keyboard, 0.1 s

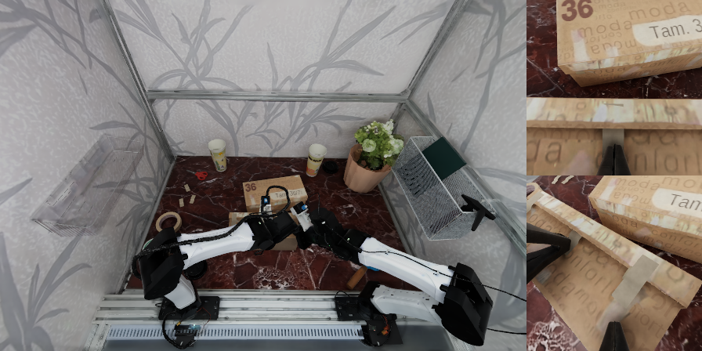R 119 739 369, -57 66 49, 76 19 63, 0. L 14 738 396, -2 73 69, 100 1 1, 0. Camera 879, 1 76 65, 100 -1 0

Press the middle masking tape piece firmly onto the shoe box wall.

R> a3 r8 w3 i1 j1 L> d3 r12 w6 i2 l1
